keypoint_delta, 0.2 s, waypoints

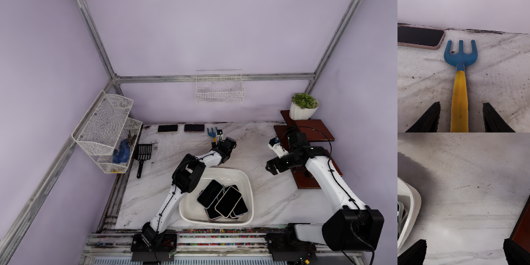R 358 732 427, -17 91 37, 91 0 42, 88. L 101 862 666, -12 50 86, 99 0 14, 53. Camera 911, -2 75 66, 100 2 0

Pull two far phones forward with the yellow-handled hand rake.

R500500500496500498504500502 L500503500494501498503500499
